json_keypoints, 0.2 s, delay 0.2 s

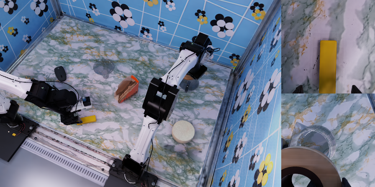R 501 -392 154, 33 -15 -93, -40 -91 0, 29. L 130 27 63, 26 -34 -91, -79 -62 0, 60. Camera -190 -422 1011, 49 21 -85, 40 -92 0
{"right": {"points": [461.2, -374.8, 266.1, 511.1, -369.9, 154.3, 491.1, -414.9, 154.2]}, "left": {"points": [99.3, 67.0, 171.6, 98.7, 2.2, 63.0, 161.6, 51.4, 62.7]}}

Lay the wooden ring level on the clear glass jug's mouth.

{"right": {"points": [461.2, -374.8, 266.1, 509.7, -372.9, 154.3, 492.5, -411.9, 154.2]}, "left": {"points": [98.0, 65.9, 169.6, 95.7, 3.1, 60.0, 159.1, 50.9, 60.0]}}
